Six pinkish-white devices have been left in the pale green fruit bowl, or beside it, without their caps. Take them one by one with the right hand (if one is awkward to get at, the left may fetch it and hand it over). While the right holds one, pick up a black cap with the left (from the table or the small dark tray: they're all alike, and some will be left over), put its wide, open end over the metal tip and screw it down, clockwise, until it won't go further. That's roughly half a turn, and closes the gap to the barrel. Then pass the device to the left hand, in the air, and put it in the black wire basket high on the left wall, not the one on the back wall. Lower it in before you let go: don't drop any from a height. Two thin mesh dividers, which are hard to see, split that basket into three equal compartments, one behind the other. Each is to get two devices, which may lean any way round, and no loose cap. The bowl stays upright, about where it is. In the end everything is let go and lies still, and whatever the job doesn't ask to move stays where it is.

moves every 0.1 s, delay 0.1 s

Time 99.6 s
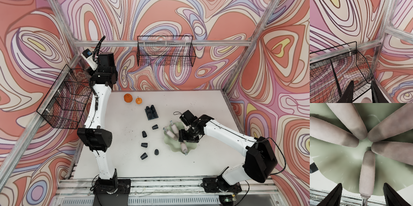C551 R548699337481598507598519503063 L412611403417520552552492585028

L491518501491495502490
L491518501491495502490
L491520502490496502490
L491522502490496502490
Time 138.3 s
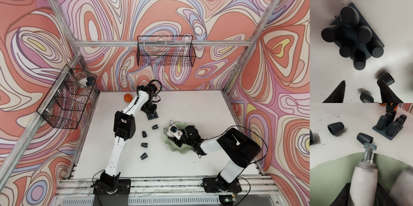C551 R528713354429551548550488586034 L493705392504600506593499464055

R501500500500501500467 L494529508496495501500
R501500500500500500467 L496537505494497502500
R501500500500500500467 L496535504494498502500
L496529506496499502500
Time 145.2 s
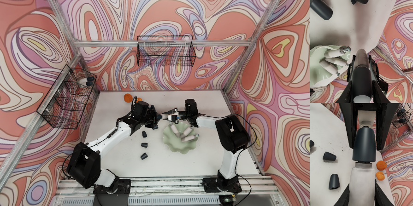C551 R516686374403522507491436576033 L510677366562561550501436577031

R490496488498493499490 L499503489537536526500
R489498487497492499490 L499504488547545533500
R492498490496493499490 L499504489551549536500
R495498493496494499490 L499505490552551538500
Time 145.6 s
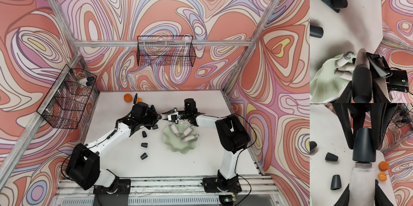C551 R516686373403524504488438578033 L509677365562560550544420541031

R496499493496494498490 L500513492550552539500
R496500493496494498490 L500522493548552540500
R496501492495494498490 L500522493548552539500
R496501492495494498490 L500521493548553539500
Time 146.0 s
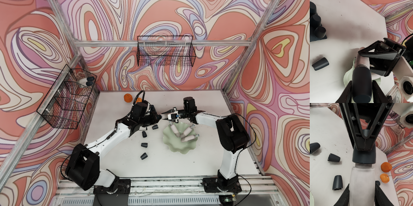C551 R516686373404526500484441579033 L509678365562560550577441476031

R496500493495494498490 L499513495549552539500
R496499494496494498490 L499506496550552538500
R497500494496494498490 L499505495550552538500
R497500494495495498490 L500506495550552538500
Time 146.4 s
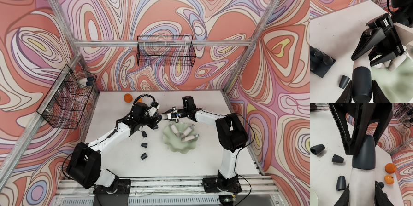C551 R515685372404529494479445580033 L509678366563560549560503420031

R498501493495495498490 L500506495550552539500
R498501493494495497490 L500506495550552539500
R498502493494495497490 L500507496551552539500
R499504493493495497490 L500507495551552540500
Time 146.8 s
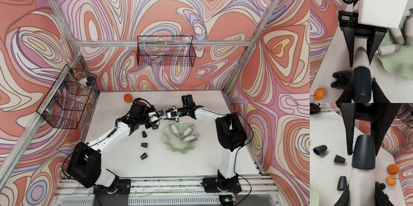C551 R515684373405530491476446580033 L508677367563559550518552416031

R500506492492495497490 L502507493551553540500
R501509489489494496490 L505508491554557543500
R500509488488495496490 L507508488548554539505
R500508488490495497490 L510507485543551536500
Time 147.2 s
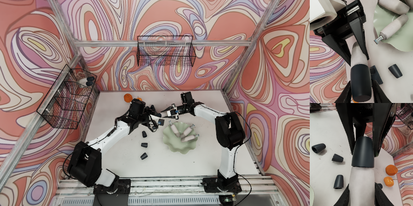C551 R515684374406532488472448581033 L506677370560559554468580449032

R500506489493496499490 L511506483529541525500
R499505491495497499490 L511506483517529515500
R499506491494498499490 L511505483509520509531
R499506492494498499490 L512502485505514504531
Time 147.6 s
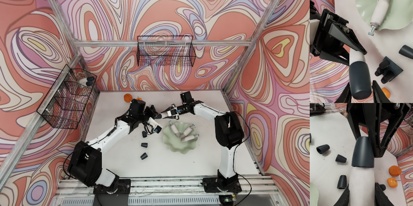C551 R516684373406533486470448580033 L507677370561559553446580474044

R498505494494499499490 L509502487501509501518
R498504494495499499490 L504502492499505500500
R498503494496499500490 L502502493499503499500
R498501495497499500490 L502502494498503499500
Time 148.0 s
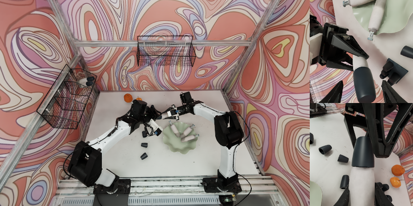C551 R516685372407533485470451582033 L509677368563559551442579480062

R498500496 L502502494498502498500
R499500497 L501502494498502498500
L501502494498502498500
L500502495
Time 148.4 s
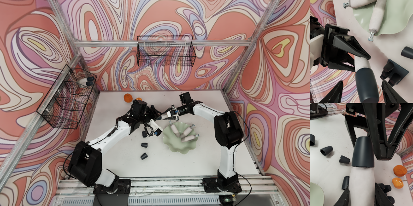C551 R515685372407533485469452582033 L510676367564558549443580481062

L499503496
L498503497
L498502498
L498499500
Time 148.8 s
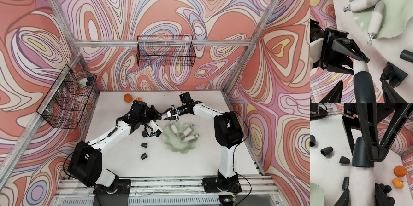C551 R515685371407533484469452582033 L510678366565559547443579480062

L499497501
L499497501
L500498501
hold
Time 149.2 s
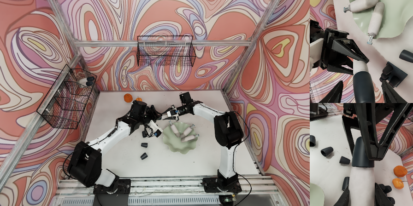C551 R515685371407533484469452582033 L510677366565559548443580480062

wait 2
L505505505498500501500
L511510509496500501500
L515514513495500501487
L517515516495500501487
L514509512497500501493
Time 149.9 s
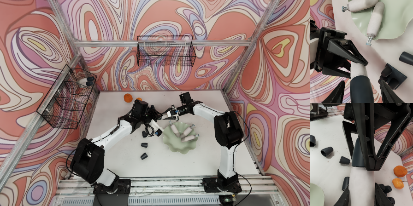C551 R515685371407533484469452582033 L513682368565562545442578475050

L509502509
L505496507501500500460
L503495506502500500460
L500498505501500502470
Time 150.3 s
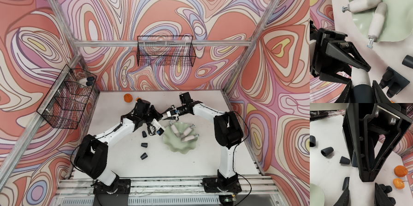C551 R515685371407532484469453583033 L514681369566561545444579475032

L500500505501500502470
R500500500501500500528 L500499505501500502470
R500500500501500500528 L500500505
R500500500501500500524 L500500505
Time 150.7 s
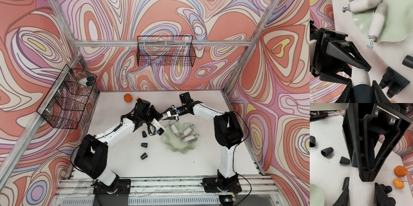C551 R515685371407532484469453583059 L514681369566561544443579475031

L501499505
L501499505
L501499505
R506492498501499500500 L500501503
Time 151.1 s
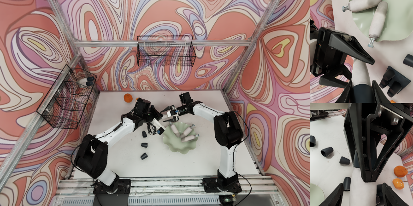C551 R515685371407532484469452582059 L514680370565561545443579476031

R511485495502498500500 L500502501
R523484496499500497500 L492494491499501501490
R532482498498501495500 L485486482498502501490
R543487497493509482500 L471472473496499500490
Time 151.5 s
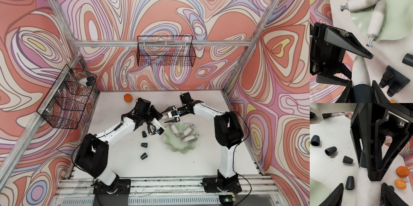C551 R519685371408535482467454583059 L513682369564564543440576475031

R549494492488515470500 L460458468495495498490
R544498482486518460500 L444451474490476494490
R540499478486519456500 L436453480484459491490
R538501477488521454500 L434460490481445485490
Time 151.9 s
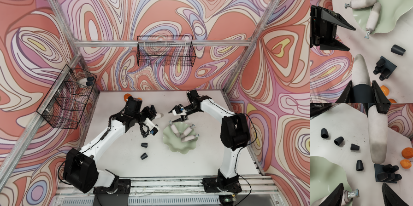C551 R532683368422561490469475592059 L496664362555564554452577458031

R538505476489522453500 L433466497481437481490
R541505477493523453500 L434472500484435476490
R543504480497524452500 L434472501487434473490
R547506479501524451500 L434469501493434470490
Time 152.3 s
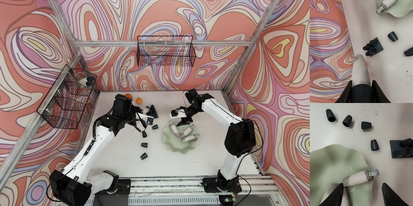C551 R538686361448585494477492597059 L480656362532565569494574433031

R549507477505524451500 L435465500498434468490
R550504480512523452500 L435463500504435466490
R551501482518523454500 L435463499508435466490
R546500485524518458500 L437469503512436466490
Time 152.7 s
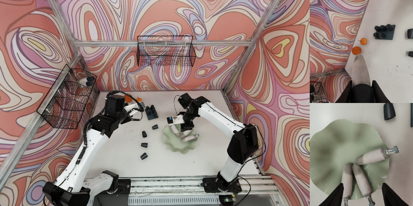C551 R546689352488599506490493599059 L463646363504560580553567447031

R542500488528514461500 L438474506514437467490
R533511490519508468500 L438473505519438467490
R523521494510503474500 L437470504524439467490
R519517503505504482500 L438464502531440467490
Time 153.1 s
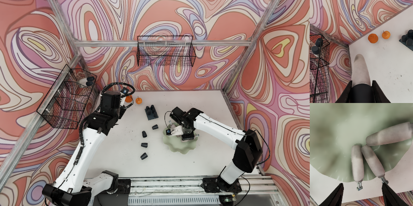C551 R553695344520596519490482598059 L445638366469552580589545505031

R518513508503504487500 L438459500537441468490
R515505508504503490500 L437460502539443472490
R514499507504502492500 L435464503539444475490
R513499505504502493500 L431476507531448483490
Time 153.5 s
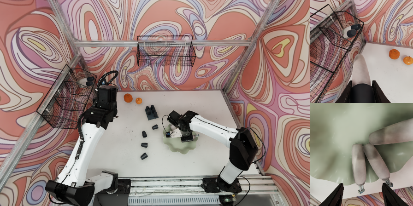C551 R553697345523595520491482598059 L427629368440541569578512561031

R513499505503502493500 L430488510522452489490
R512499504503502493500 L433498516512460495490
R512498504503501493500 L438504519505467498490
R511499504502501494500 L453502514502477500490
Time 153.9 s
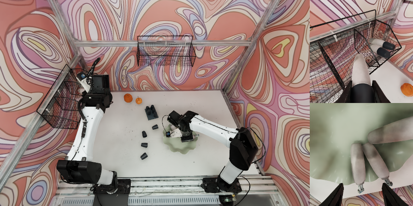C551 R554697346525595521491481598059 L409628376422539549552499585031

R510499502501501495500 L466497508502484501490
R507500500500501496500 L481493498502490501490
R505500499 L489492493503493502490
R502500499 L492495490501494502490
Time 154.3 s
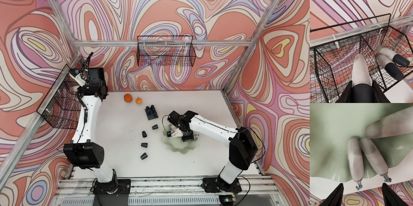C551 R556697346529593522491480598059 L402628381418539542544496590031

L493498491500494502490
L493498491500494503490
L493498491500495503490
L494498492500496502490
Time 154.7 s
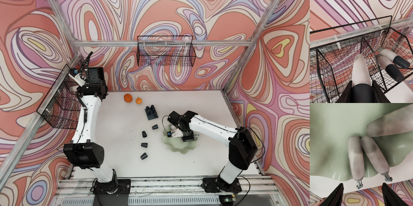C551 R557697346530593522491480598059 L402627379417538540542497591031

L496499494500497501490
L498500496
L499501497
L500501498
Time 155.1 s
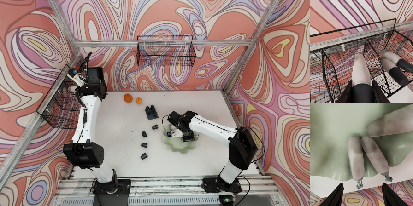C551 R557697346530593522491480598059 L401627379415537538540497592031

L500502498
L501500499
L501500499
L501498499
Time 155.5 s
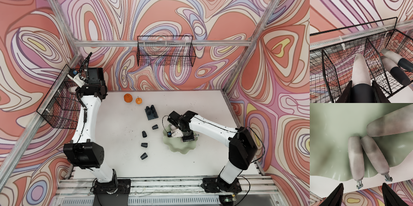C551 R557697346530593522491480598059 L401628379415538538540497592031

L501498499
L501498499
L501498499
hold
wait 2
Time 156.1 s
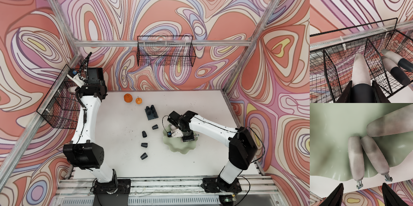C551 R557697346530593522491480598059 L401627378415537538540497592031

hold
R505510499496499497480 L497511506500499496490
R510520498492498493480 L493521511501497492490
R514529498489498491489 L487532516501494488490
